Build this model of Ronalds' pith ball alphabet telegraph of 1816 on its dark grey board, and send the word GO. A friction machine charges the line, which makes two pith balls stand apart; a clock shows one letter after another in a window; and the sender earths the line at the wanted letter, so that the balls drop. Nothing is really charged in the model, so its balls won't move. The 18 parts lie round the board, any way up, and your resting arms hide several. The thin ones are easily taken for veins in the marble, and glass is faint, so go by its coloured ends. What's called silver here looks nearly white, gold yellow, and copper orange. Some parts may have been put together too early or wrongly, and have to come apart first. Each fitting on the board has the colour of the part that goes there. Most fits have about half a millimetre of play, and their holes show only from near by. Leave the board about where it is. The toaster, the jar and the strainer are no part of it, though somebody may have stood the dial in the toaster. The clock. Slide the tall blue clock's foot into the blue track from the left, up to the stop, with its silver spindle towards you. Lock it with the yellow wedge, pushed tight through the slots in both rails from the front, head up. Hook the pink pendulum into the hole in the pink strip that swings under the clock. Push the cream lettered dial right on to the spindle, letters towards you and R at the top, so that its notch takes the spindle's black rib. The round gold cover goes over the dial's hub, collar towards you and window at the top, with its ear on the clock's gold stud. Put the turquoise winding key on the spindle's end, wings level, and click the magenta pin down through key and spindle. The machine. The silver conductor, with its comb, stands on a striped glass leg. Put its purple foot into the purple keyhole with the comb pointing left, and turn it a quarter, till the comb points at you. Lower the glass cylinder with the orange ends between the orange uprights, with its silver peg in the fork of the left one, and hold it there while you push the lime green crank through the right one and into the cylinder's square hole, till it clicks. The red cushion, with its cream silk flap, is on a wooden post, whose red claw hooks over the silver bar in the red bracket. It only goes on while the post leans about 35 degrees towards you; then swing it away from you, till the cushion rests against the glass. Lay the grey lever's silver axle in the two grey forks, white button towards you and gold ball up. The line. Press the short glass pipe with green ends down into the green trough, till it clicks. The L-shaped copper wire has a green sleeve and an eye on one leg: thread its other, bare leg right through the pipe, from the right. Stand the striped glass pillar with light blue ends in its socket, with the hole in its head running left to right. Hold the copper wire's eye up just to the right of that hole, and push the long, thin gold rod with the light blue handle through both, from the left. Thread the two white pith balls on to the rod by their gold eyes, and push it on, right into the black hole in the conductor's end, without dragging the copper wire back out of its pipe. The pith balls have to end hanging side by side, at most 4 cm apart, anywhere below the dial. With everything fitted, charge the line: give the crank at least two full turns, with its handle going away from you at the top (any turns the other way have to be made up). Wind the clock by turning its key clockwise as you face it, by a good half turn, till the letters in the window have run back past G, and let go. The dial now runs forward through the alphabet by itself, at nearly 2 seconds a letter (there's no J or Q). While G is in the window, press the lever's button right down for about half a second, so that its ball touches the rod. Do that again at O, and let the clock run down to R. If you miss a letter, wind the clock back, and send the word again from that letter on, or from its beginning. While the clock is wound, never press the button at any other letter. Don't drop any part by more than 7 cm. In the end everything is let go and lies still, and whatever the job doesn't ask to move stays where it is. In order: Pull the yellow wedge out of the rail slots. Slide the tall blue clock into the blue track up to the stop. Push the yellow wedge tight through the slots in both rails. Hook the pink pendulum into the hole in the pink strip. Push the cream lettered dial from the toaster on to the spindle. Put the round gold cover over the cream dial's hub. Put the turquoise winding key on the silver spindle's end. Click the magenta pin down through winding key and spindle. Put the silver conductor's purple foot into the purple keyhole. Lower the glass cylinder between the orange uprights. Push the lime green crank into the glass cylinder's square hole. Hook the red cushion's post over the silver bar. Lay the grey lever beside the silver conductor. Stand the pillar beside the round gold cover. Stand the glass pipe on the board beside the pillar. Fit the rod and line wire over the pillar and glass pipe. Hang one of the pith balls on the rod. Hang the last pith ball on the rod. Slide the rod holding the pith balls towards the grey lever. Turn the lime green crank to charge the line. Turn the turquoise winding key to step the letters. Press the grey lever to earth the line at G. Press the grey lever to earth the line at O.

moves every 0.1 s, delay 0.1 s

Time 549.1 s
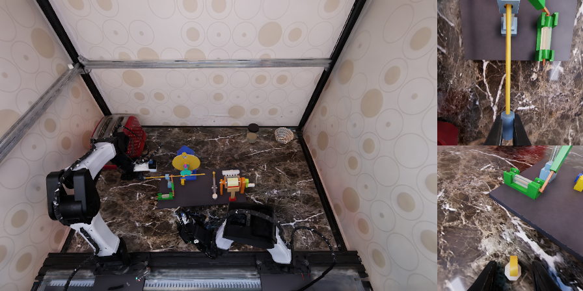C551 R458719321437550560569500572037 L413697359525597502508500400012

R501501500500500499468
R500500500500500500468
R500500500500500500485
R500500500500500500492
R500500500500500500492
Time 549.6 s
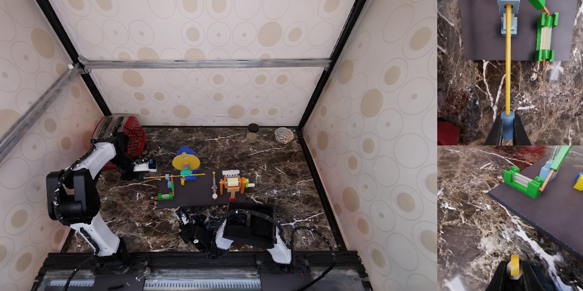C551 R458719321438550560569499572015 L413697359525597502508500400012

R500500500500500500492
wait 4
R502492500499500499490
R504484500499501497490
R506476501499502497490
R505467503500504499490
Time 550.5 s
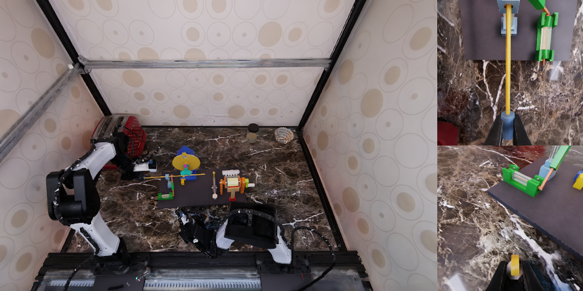C551 R459719321439552560569498572015 L413697359525597502508500400012

R508463511500508501490
R514464518501513501490
R528467531501521502490
R537469541501527502490
R548476552501533503490
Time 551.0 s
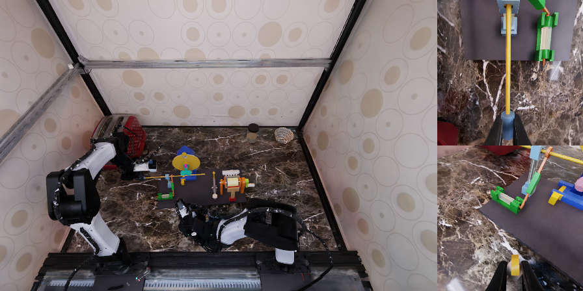C551 R463707327446552566576498565015 L413697359525597502508500400012

R553481559501537503490
R554489563502537503490
R551493564502535503490
R538498559502529503490
R528505553502523502490
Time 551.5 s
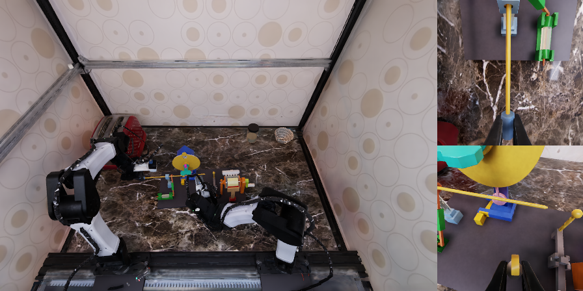C551 R481703351477551583596500528015 L413697359525597502508500400012

R517511541501516500490
R511512533501511500490
R505504520502507501490
R502498510503505501490
R500494504503503502490
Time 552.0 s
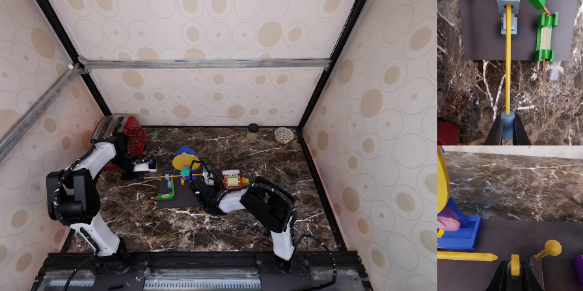C551 R487708366492553585599498511014 L413697359525597502508500400012

R499493504503503502490
R500494503503503502490
R499494502503502502490
R500496502503502502490
R501497502502502502490
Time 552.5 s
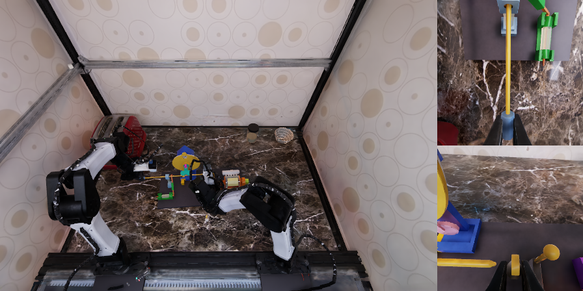C551 R487707366492552585600499510014 L413697359525597502508500400012

R501498501
hold
hold
hold
R497502498502499499490
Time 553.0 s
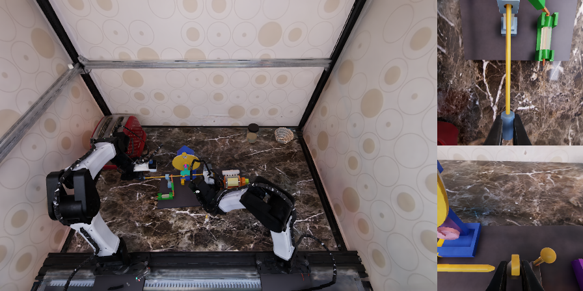C551 R487706367493550586600500508014 L413697359525597502508500400012

R495503497503499499490
R493504496504498499490
R495503496503498499490
R498502497
R501502497
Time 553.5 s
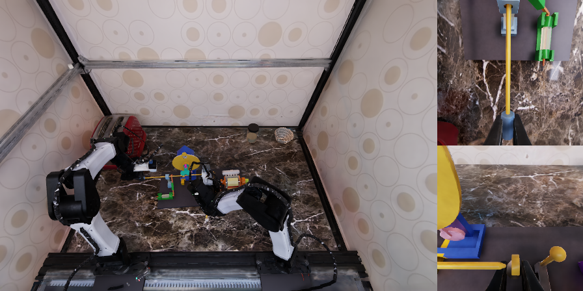C551 R485706367492547588600502508014 L413697359525597502508500400012

R502503497500499497490
R502505496499499497490
R502505496499498496490
R502505496499498497490
R501504497
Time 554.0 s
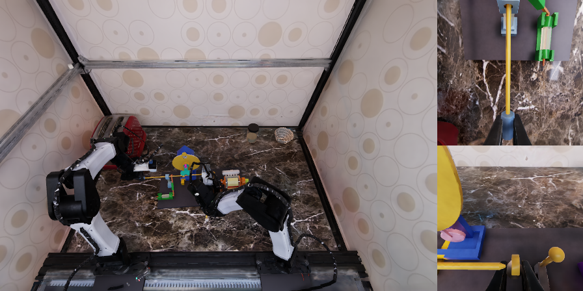C551 R485706367492546589600501508014 L413697359525597502508500400012

R499501499
R498499500
R498499500
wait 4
R499498501
R500497503
R499497502
R499497502
R500497502
R500497502
R500497502
R499497502
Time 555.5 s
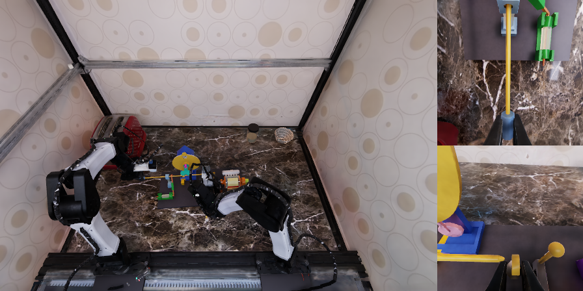C551 R485707366492547588600499509015 L413697359525597502508500400012

R499497502
R499497502
R499497501
R499497501
R500497501
R500497501
R501498501
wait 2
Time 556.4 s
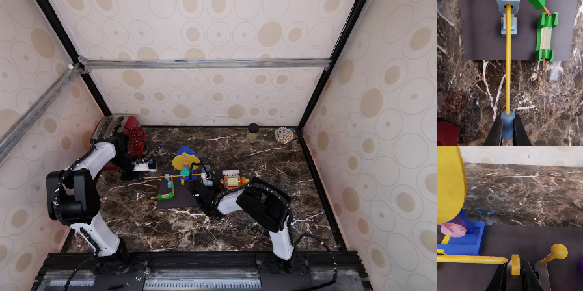C551 R485707366491547588600500510015 L413697359525597502508500400012

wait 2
R498499499
R496500498
R494501498
R495502498
R496503498
R498505497
R497505497
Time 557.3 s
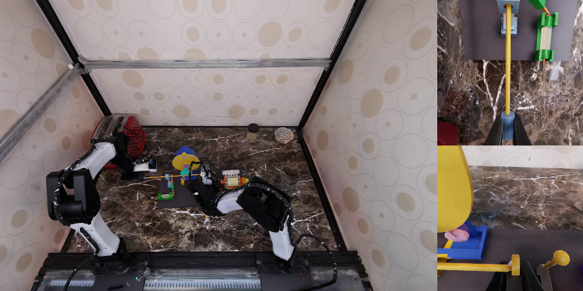C551 R484705367491546588600500510015 L413697359525597502508500400012

R496505497
R495505497
R493505496
R493505496
R494505496
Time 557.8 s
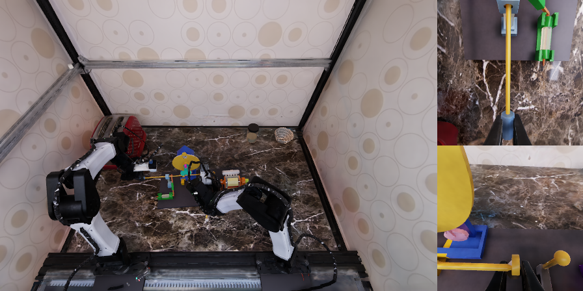C551 R484705367492547588600499510015 L413697359525597502509500400012

R495505497
R496505498
R496505498
R496505498
R497505498
R498505498
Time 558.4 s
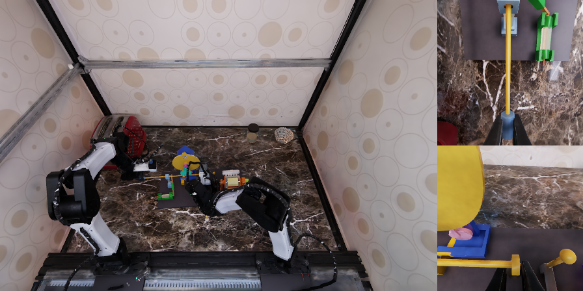C551 R482706366491547588599500510015 L413697359525597502509500400012

R502504500
R503504500
R503504500
R503504500
R503504500
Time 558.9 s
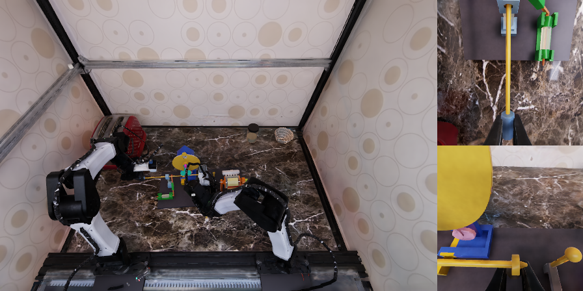C551 R481706366491546589600501510015 L413697359525597502508500400012

R503503499
R503503499
R503503499
R502503499
R502503499
R502503499
R502503499
R502503499
R502503499
R502503499
R502503499
R502503499
R499503499
R495503498
R495503499
R493502499
R490502499
R489502499
